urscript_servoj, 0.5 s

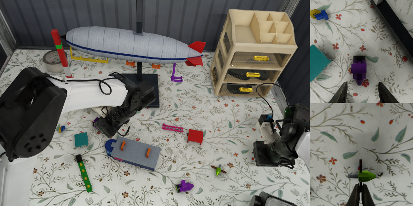R joints -25 60 31 -46 -5 -21, 183 -369 46, 26 -2 -96, -4 -100 1, 3. L joints -44 118 83 -61 -29 -103, 314 114 37, 28 41 -87, 84 -55 1, 46. Camera -122 2 696, 63 -6 -78, -4 -100 5
servoj([-0.4313, 1.0498, 0.5399, -0.7984, -0.0815, -0.3678]) # right
rq_move(248) # right
servoj([-0.7752, 2.0630, 1.4548, -1.0632, -0.5144, -1.7953]) # left
rq_move(120) # left

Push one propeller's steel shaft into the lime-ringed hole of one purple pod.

rq_move(255) # right
servoj([-0.7503, 2.0639, 1.3772, -0.9666, -0.5325, -1.7609]) # left
rq_move(122) # left
